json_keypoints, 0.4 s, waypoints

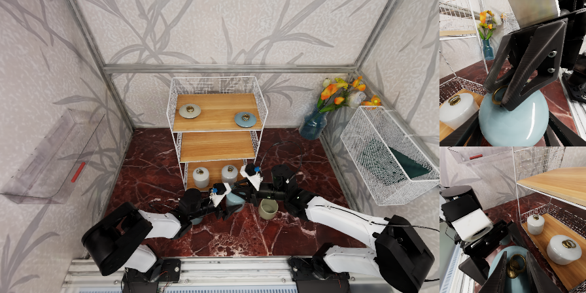R 236 -2 202, 26 91 -33, 92 -34 -19, 30. L 222 3 157, 37 -92 -15, -93 -38 1, 78. Camera -118 66 880, 63 -1 -77, -1 -100 1
{"right": {"points": [204.5, -110.6, 241.5, 212.9, 6.7, 207.1, 259.1, -10.1, 197.5]}, "left": {"points": [177.4, 113.1, 174.6, 177.1, -15.3, 157.2, 267.4, 21.8, 156.4]}}

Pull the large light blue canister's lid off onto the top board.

{"right": {"points": [203.5, -110.8, 258.7, 225.2, 3.2, 226.3, 243.9, -3.1, 223.0]}, "left": {"points": [175.8, 114.1, 169.7, 185.1, -10.6, 148.9, 260.0, 21.9, 148.1]}}
